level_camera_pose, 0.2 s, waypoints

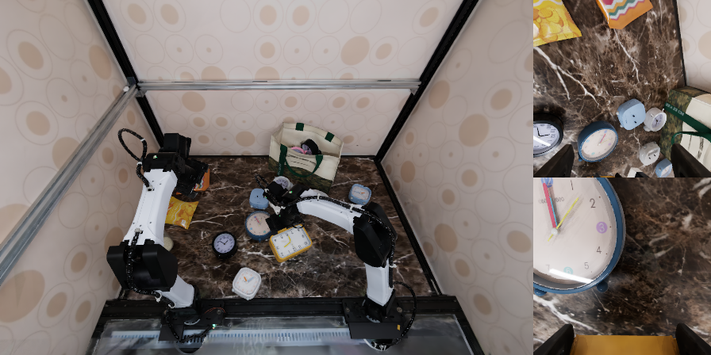R 68 802 407, -9 99 9, 89 4 44, 83. L -233 621 493, 13 87 47, 38 -48 79, 77. Camera 882, 1 77 64, 100 -1 0
R517700352491599509589504544083 L442655373513587547538452579077

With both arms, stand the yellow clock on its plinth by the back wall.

R512678357472591530592517537043 L443652372529588537501461592078
